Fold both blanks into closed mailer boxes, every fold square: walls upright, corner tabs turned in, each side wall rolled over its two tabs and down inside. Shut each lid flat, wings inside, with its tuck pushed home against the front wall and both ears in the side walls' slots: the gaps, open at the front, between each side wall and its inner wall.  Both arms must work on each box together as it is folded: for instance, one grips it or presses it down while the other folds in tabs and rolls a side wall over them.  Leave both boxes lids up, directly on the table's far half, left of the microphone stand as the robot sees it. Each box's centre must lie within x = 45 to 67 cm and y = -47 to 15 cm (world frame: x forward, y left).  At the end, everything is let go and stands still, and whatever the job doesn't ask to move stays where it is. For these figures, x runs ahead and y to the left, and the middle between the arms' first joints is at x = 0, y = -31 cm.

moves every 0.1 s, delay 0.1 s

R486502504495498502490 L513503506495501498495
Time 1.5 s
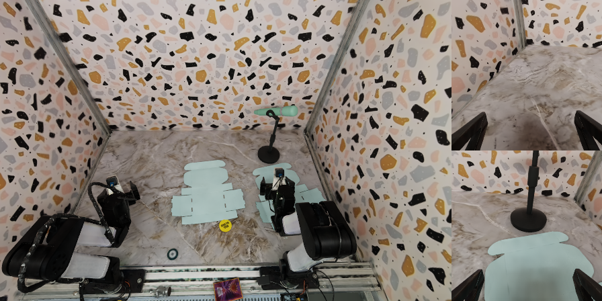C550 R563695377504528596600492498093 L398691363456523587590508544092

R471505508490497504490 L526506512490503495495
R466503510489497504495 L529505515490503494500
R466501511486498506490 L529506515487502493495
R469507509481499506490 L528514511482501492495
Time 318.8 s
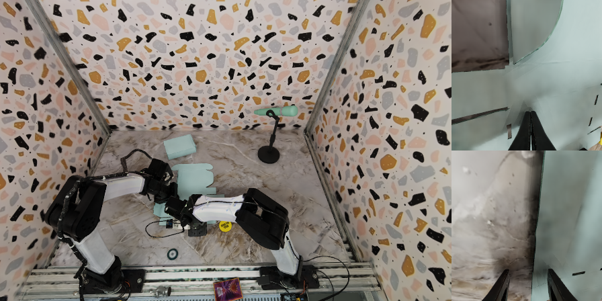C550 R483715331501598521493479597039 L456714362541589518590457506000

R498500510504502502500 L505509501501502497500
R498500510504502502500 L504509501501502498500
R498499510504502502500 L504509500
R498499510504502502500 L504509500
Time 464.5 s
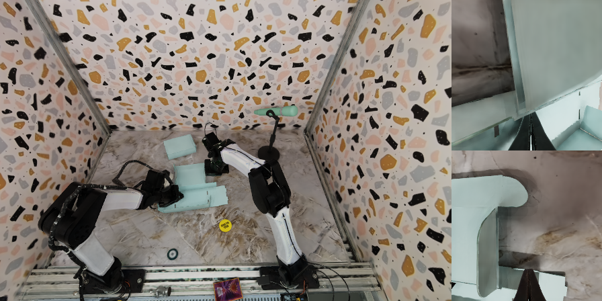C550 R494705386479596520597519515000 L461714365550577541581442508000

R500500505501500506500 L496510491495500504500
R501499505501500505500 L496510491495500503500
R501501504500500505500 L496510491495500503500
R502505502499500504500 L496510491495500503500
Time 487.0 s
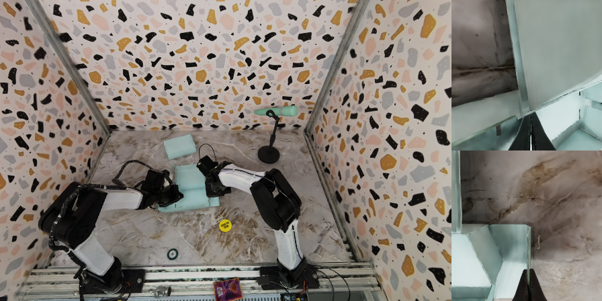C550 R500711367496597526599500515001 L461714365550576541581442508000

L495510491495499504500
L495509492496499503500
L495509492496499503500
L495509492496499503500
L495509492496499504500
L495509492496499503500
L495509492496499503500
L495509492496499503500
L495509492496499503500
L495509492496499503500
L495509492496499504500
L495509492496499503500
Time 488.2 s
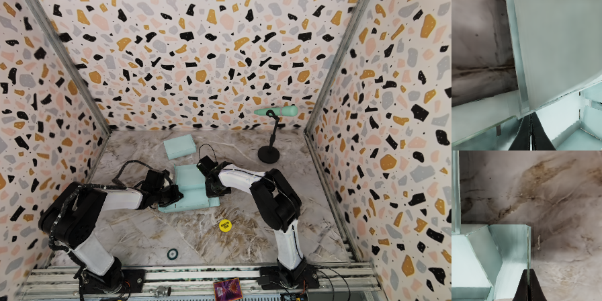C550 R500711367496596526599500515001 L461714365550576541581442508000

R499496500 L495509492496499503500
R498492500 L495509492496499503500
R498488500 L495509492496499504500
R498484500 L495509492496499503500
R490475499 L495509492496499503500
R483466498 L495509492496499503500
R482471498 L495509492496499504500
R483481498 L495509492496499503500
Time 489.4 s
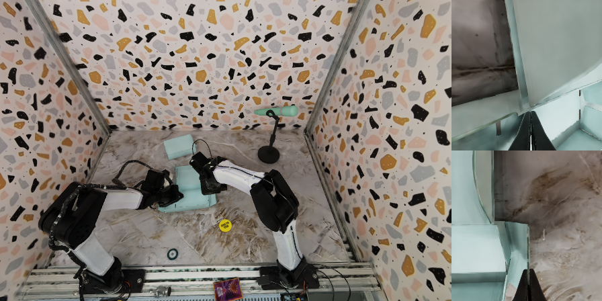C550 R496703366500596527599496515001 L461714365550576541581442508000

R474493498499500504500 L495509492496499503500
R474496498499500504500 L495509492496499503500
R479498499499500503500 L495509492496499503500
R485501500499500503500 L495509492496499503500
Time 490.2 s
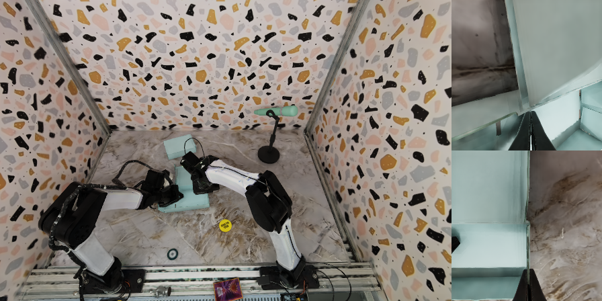C550 R488701365497596527599499514004 L461714365550576541581442508000

R497502500498499501508 L495509492496499503500
R498497498 L495509492496499503500
R499494498 L495509492496499503500
R500494499 L495509492496499503500
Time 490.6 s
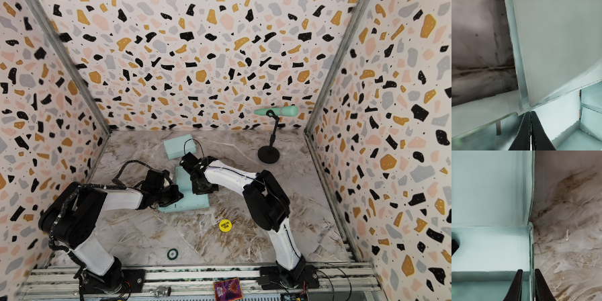C550 R487702365497596527599500514013 L461714365550576541581442508000

R502496498500499500511 L495509492496499503500
R503496498500499499511 L495509492496499503500
R503496498500499499507 L495509492496499503500
R503497498 L495509492496499503500
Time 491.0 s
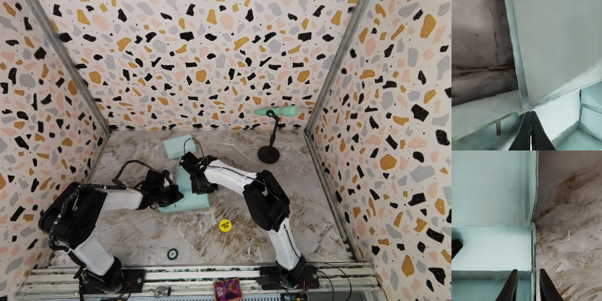C550 R487702365497597526599500514023 L461714365550576541581442508000

R502496499 L495509492496499503500
R501496500 L495509492496499503500
R502484500 L495509492496499503500
R502471501 L495509492496499503500
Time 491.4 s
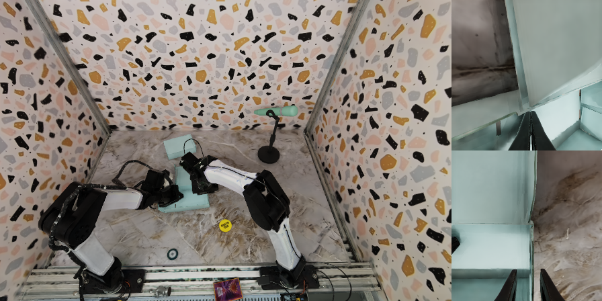C550 R488702364498597525599499515024 L461714365550576541581442508000

R501466502 L495509492496499503500
R502468501 L495509492496499503500
R505481499 L495509492496499503500
R506493498 L495509492496499503500
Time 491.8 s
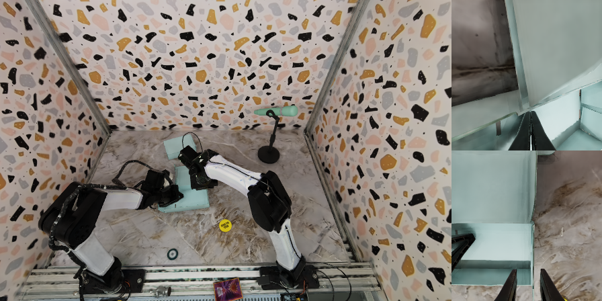C550 R487692365495596527599500515024 L461714365550576541581442508000

R517495501499500499506 L495509492496499503500
R525492504500500500506 L495509492496499503500
R525492503 L495509492496499503500
R522495502500500500507 L495509492496499503500
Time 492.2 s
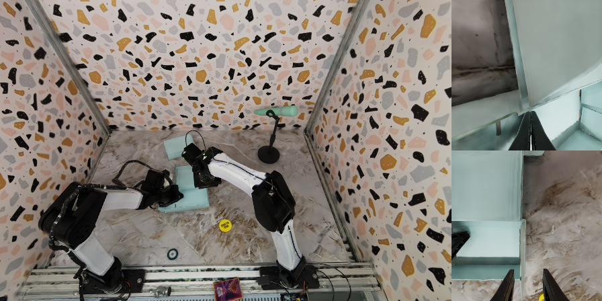C550 R493690366496596527599500514029 L461714365550576541581442508000

R515501500499499500507 L495509492496499503500
R510510498 L495509492496499503500
R506515498 L495509492496499503500
R501516499 L495509492496499503500
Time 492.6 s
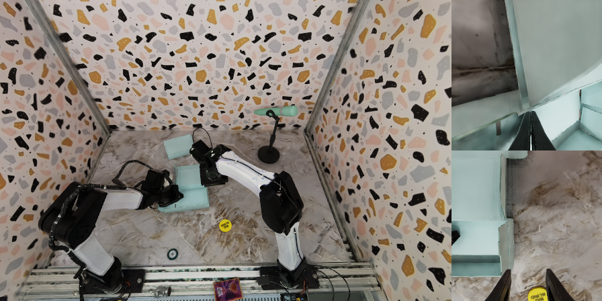C550 R497690366497597525599499515036 L461714365550576541581442508000

R498515500 L495509492496499503500
R497514501 L495509492496499503500
R497511502 L495509492496499503500
R497511502 L495509492496499503500
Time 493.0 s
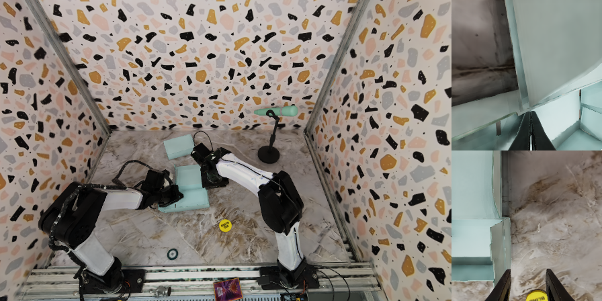C550 R498694366497597525599499515036 L461714365550576541581442508000

R497512501 L495509492496499503500
R498515500 L495509492496499503500
R499516500 L495509492496499503500
R498513500 L495509492496499503500
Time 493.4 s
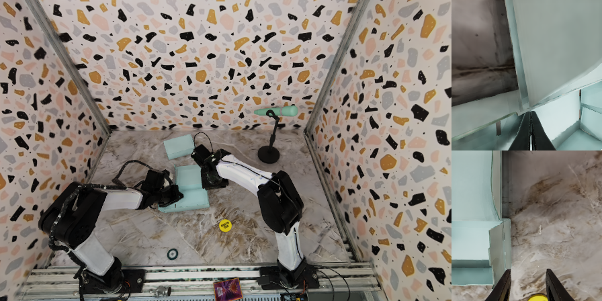C550 R497695366497597526599499515036 L461714365550576541581442508000

R498511500 L495509492496499503500
R498509500 L495509492496499503500
R499508500 L495509492496499503500
R499508499 L495509492496499503500
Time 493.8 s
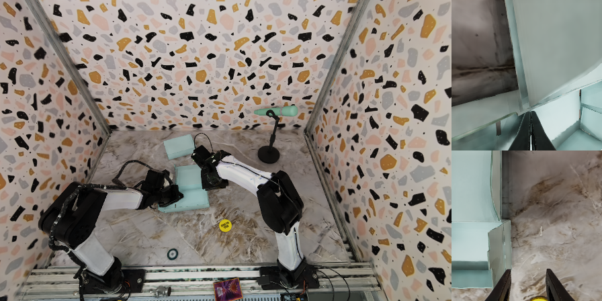C550 R497696366496596526599500515036 L461714365550576541581442508000

R499509499 L495509492496499503500
R499507499 L495509492496499503500
R499505500 L495509492496499503500
R499504500 L495509492496499503500
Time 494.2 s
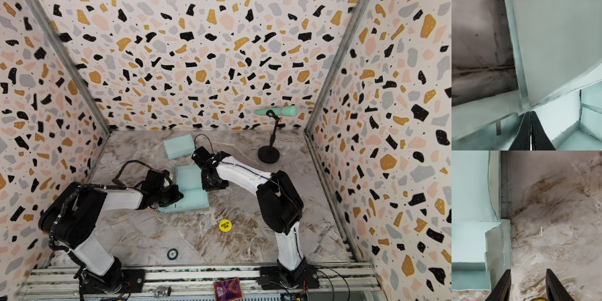C550 R497697366496596526599500515036 L461714365550576541581442508000

R499503500 L495509492496499503500
R500503499 L495509492496499503500
R500503499 L495509492496499503500
R500503499 L495509492496499503500
R500503499 L495509492496499503500
R500503499 L495509492496499503500
R500502499 L495509492496499503500
R500502500 L495509492496499503500
R501502500 L495509492496499503500
L495509492496499503500
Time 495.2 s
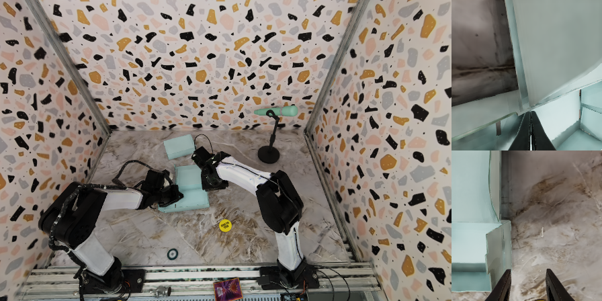C550 R497698366496597526599500515036 L461714365550576541581442508000

L495509492496499503500
L495509492496499503500
L495509492496499503500
R495501499 L495509492496499503500
R490502498 L495509492496499503500
R487503497 L495509492496499503500
R483501498501501500500 L495509492496499503500
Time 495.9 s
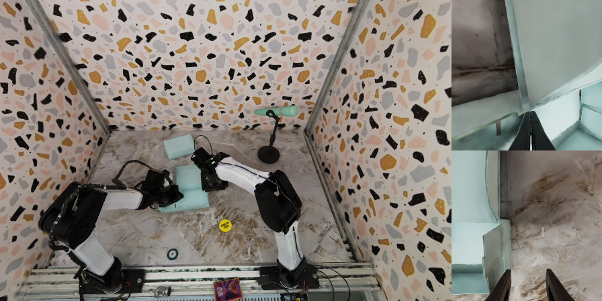C550 R496700365497597524599499515036 L461714365550576541581442508000

R481498500 L495509492496499503500
R482498502503502501500 L495509492496499503500
R485499503503502501500 L495509492496499503500
R485500503503502501500 L495509492496499503500
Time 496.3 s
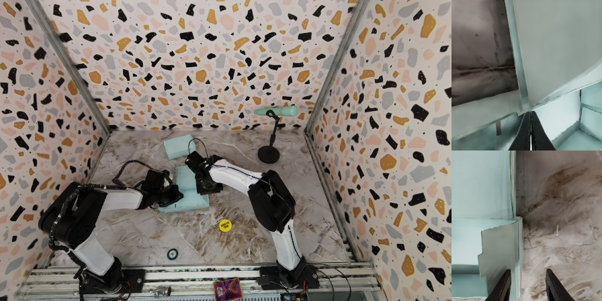C550 R491702364497597523599499516036 L461714365550576541581442508000

R486507505503502501500 L495509492496499503500
R487512506503502501500 L495509492496499503500
R490509507504501501500 L495509492496499503500
R494504507504501501500 L495509492496499503500
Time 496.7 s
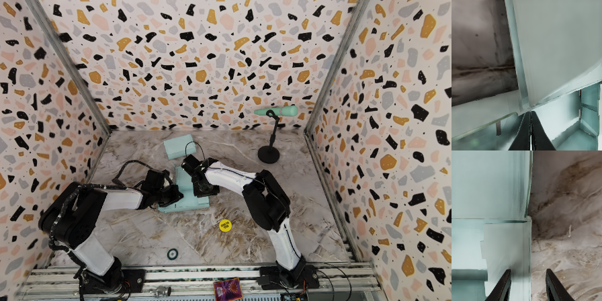C550 R488707363497597523599499515036 L461714365550576541581442508000

R497499506504501501500 L495509492496499503500
R499502504503501500500 L495509492496499503500
R500505503 L495509492496499503500
R501504503 L495509492496499503500
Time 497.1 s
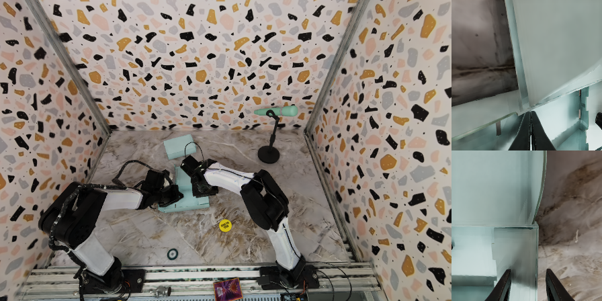C550 R487707364496597524599501515036 L461714365550576541581442508000

R501503503 L495509492496499503500
R501507502 L495509492496499503500
R501510502 L495509492496499503500
R501511502 L495509492496499503500
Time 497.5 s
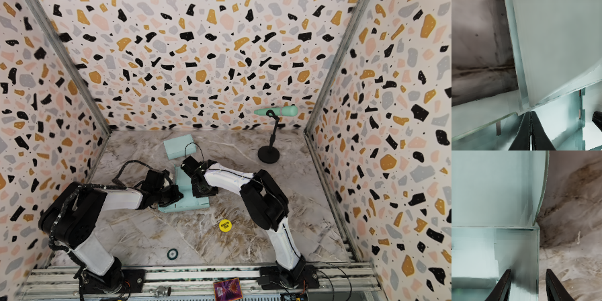C550 R487709364495597525599501515036 L461714365550576541581442508000

R502511503502501498491 L495509492496499503500
R502509503502501499491 L495509492496499503500
R503507503502501499495 L495509492496499503500
R505506503502501499492 L495509492496499503500
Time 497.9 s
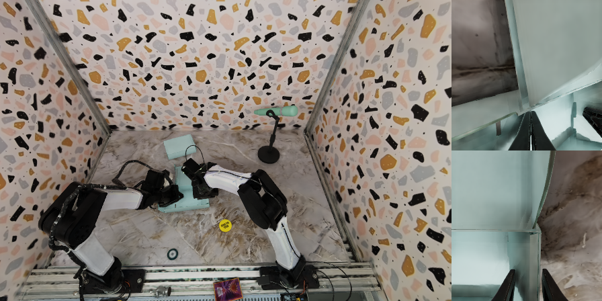C550 R487712364496597524599501515027 L461714365550576541581442508000

R506505504502501499492 L495509492496499503500
R506504504502501499485 L495509492496499503500
R506501504502500499489 L495509492496499503500
R504499504502500500492 L495509492496499503500
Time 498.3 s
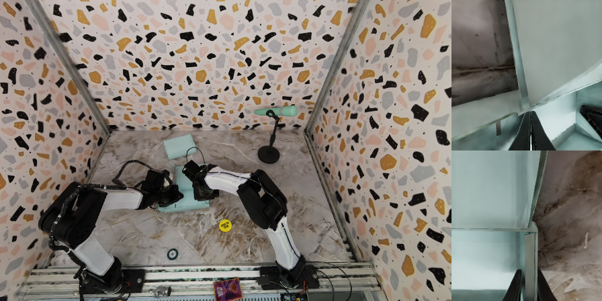C550 R489714364497597524599499514008 L461714365550576541581442508000

R501498504 L495509492496499503500
R500497504 L495509492496499503500
R500497504 L495509492496499503500
R500497504 L495509492496499503500
R500497504502500501506 L495509492496499503500
R500497504 L495509492496499503500
R500497504 L495509492496499503500
R500497504 L495509492496499503500
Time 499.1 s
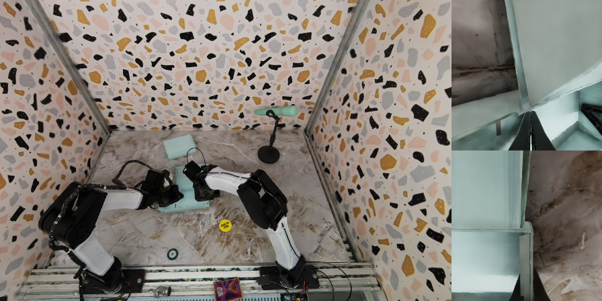C550 R489714364497597525599499515005 L461714365550576541581442508000

R500497504 L495509492496499503500
R499497504 L495509492496499503500
R499497503 L495509492496499503500
R499497503 L495509492496499503500
R499497503 L495509492496499503500
R499497503 L495509492496499503500
R499497503 L495509492496499503500
R499497503 L495509492496499503500
R499497503 L495509492496499503500
R499497503 L495509492496499503500
R499497503 L495509492496499503500
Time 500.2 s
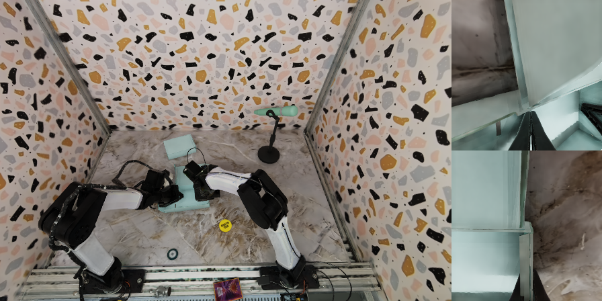C550 R489714364497597525599499515005 L461714365550576541581442508000

R500497502 L495509492496499503500
R499497502 L495509491496499503500
R500498502 L495509492496500503500
R500497502 L495509491496499503500
R500498502 L496509491496499503500
R500498502 L496509492496499503500
R500498502 L495509492496499503500
R500498502 L495509491496500503500
R500498502 L495509492496500503500
R499498501 L496509492496500503500
R500498501 L494495491496499503500
R500498502 L493482491496498503500
R500498501 L492473491496498503500
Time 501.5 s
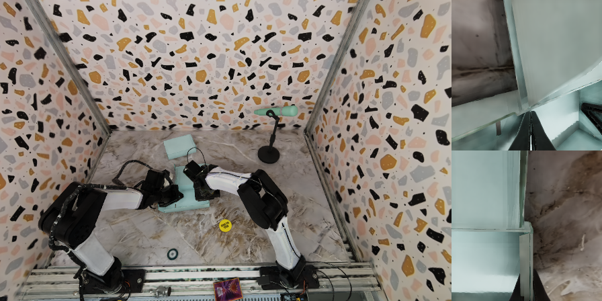C550 R489714364497597526599499515005 L460714364548578539582444510000

L494465495498498501500
R500499497 L497452500502499500500
R501500494 L499439506506500499500
R500502492496499499500 L498433504508501499500
